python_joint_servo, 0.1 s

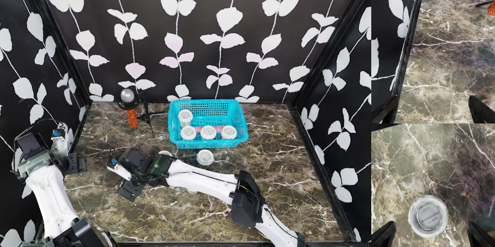R joints 70 136 128 -46 0 -1, 221 257 121, 21 55 -81, 93 -36 0, 93. L joints 39 69 62 -52 16 24, 258 455 190, 56 10 -82, 18 -98 0, 93. Camera -124 67 879, 64 -2 -77, 0 -100 2
right.servo_j([1.215, 2.378, 2.229, -0.800, -0.004, -0.021])
right.gripper.move(0.093)
left.servo_j([0.675, 1.199, 1.091, -0.914, 0.279, 0.423])
left.gripper.move(0.093)

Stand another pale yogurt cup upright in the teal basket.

right.servo_j([1.174, 2.078, 1.824, -0.722, 0.039, 0.023])
right.gripper.move(0.094)
left.gripper.move(0.094)
